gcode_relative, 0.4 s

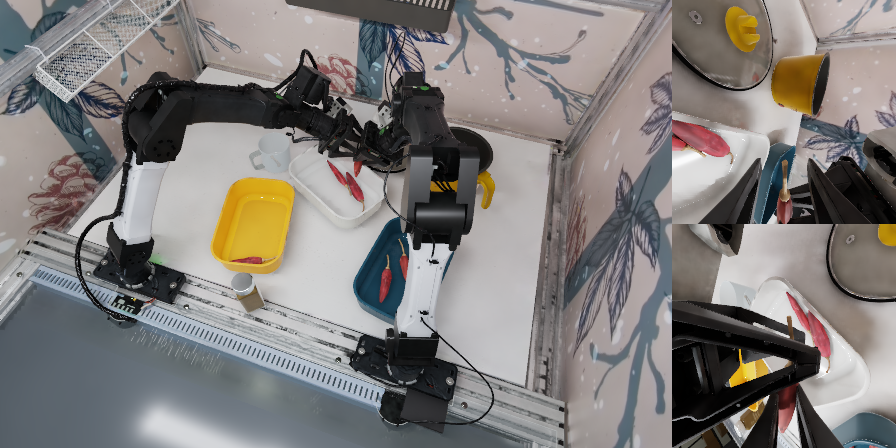R 378 -89 153, 4 59 -81, 21 -79 -57, 18. L 425 -75 143, 21 -82 -53, 14 -51 85, 46. Camera -252 -246 842, 53 18 -83, 33 -94 0

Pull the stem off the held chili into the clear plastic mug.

T1 G91 G1 X-0.4 Y-0.1 Z-0.1 A-0.1 B0.0 C0.0 S15.8
T2 G91 G1 X1.2 Y-0.1 Z-0.4 A-0.1 B-0.2 C-0.1 S0.2
